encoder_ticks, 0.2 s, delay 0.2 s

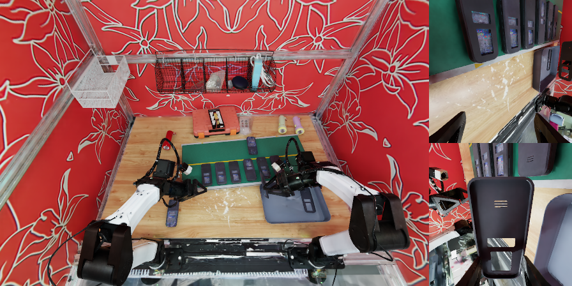R joints 5 86 49 -49 -57 6, 233 -143 116, -3 85 -52, -1 -52 -85, 46. L joints -10 73 38 -33 43 -19, 230 148 95, 15 -72 -67, -6 -69 73, 76. Camera -99 63 864, 61 2 -79, 0 -100 -2
2110,3027,2602,1490,1395,2121,46,1940,2882,2483,1672,2538,1832,76

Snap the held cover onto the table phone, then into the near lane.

2216,3079,2412,2142,1201,2663,0,1885,3034,2482,2052,2782,1575,77
